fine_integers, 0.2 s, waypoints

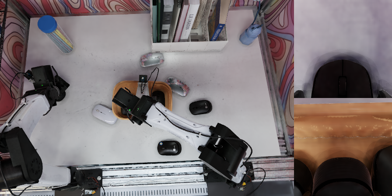R 296 28 39, 36 -3 -93, -9 -100 0, 59. L 368 419 18, 31 37 -88, 76 -65 0, 83. Camera 131 17 834, 22 -1 -97, -4 -100 0
29575,2750,3855,30710,-1327,5724,5923,36809,41873,1783,-25936,-11913,-6635,8251

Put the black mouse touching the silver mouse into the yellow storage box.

29652,2994,2278,30744,-1306,5377,1817,36538,41552,1192,-26206,-11847,-6455,8376
